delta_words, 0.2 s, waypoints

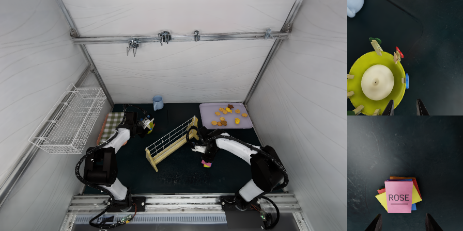R 190 832 353, 1 100 0, 46 0 89, 45. L -196 782 537, 33 77 54, 71 17 -68, 24. Camera 895, -2 77 64, 100 2 0

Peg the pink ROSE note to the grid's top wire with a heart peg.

R down 3 near 1 tipnear 1 close 1 L right 1 down 2 away 3 ccw 1 close 1
